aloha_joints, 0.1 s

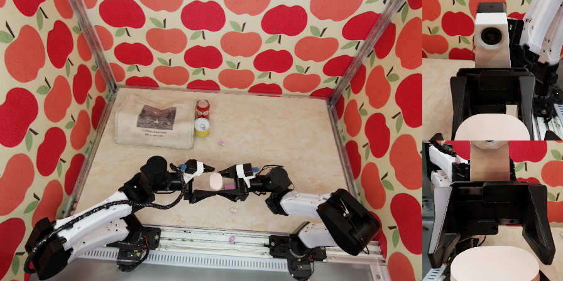R joints 42 78 18 71 -54 10, 138 2 219, -10 99 11, 99 11 -2, 59. L joints -44 46 26 11 37 5, 134 26 241, 13 -98 -13, -99 -13 2, 76. Camera -182 24 974, 54 1 -84, 6 -100 2
[-0.777, 0.804, 0.451, 0.190, 0.653, 0.081, 0.83, 0.732, 1.364, 0.309, 1.234, -0.946, 0.169, 0.64]

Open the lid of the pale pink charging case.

[-0.718, 0.752, 0.470, 0.125, 0.726, 0.096, 0.84, 0.734, 1.355, 0.317, 1.213, -0.947, 0.165, 0.48]
